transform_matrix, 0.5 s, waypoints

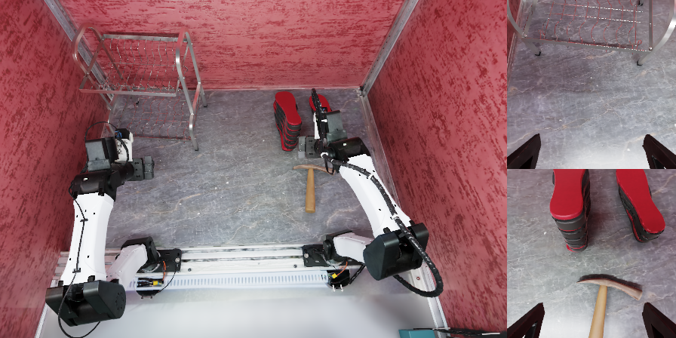R 320 -250 206, 59 2 -80, 3 -100 0, 94. L 265 324 204, 63 0 -78, 0 -100 1, 94. Camera -148 -24 955, 46 -2 -89, -4 -100 1
right matrix: 0.803 0.034 0.595 0.320 0.024 -0.999 0.024 -0.250 0.595 -0.004 -0.804 0.206; gripper: 0.094
left matrix: 0.780 0.001 0.626 0.265 0.006 -1.000 -0.005 0.324 0.626 0.007 -0.780 0.204; gripper: 0.094

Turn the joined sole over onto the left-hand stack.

right matrix: 0.775 0.000 0.632 0.265 -0.002 -1.000 0.002 -0.265 0.632 -0.003 -0.775 0.206; gripper: 0.095
left matrix: 0.780 0.001 0.626 0.265 0.005 -1.000 -0.005 0.324 0.626 0.007 -0.780 0.204; gripper: 0.095
